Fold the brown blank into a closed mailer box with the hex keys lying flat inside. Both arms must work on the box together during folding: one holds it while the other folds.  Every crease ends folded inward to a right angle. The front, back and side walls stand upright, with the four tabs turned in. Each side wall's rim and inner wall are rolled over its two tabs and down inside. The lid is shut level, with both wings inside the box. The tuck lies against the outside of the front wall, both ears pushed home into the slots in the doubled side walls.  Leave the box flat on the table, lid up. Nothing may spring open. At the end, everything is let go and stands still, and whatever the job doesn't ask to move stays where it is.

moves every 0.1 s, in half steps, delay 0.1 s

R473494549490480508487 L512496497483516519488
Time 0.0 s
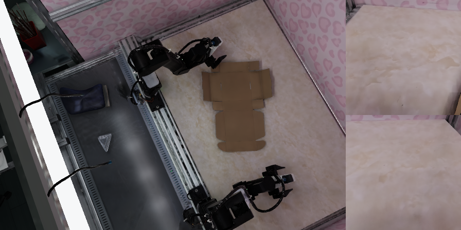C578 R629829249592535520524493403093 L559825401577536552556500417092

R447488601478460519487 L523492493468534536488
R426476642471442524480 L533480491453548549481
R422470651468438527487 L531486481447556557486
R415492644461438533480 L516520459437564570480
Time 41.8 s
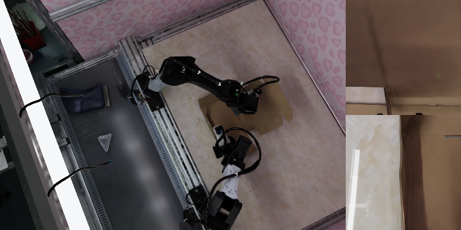C578 R554838296472575560591501542002 L580833333525596512545500411026

L453520496475506565500
L452520498478504558500
L452518500486504544500
L458516501491504533500
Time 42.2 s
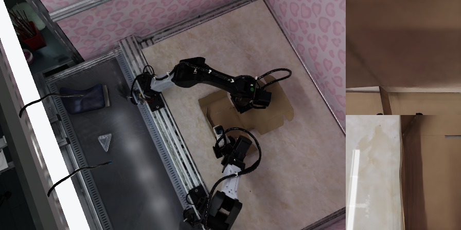C578 R554838296472575560591501542002 L579834333503600501544500410026

L466512502495504522500
L479510503495502515500
L485510504497500512500
L487510505498500510500
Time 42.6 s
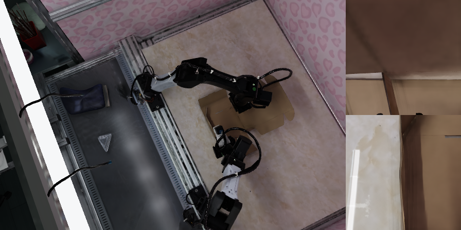C578 R554838295472575560591501542002 L576834332497600499543501410026

L491510505499500508500
L494508504
L497504501
hold
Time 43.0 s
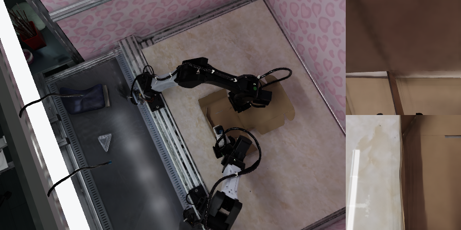C578 R554838295472575560591501542002 L574836333493600499543502410026

hold
hold
hold
L501500503500500500487
L499500506501500498487
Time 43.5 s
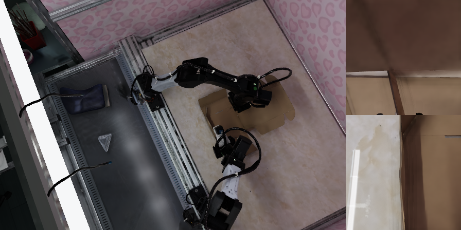C578 R554838295472575560591501542002 L574836333493600499543502410020

L499500506500500500488
L498500504500500500494
hold
hold
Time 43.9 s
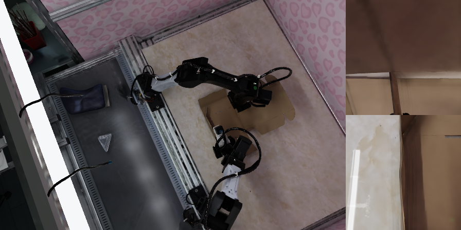C578 R554838295472575560591501542002 L574836333493600499543502410005

hold
hold
L497502501502500495495
L496502500504500491495
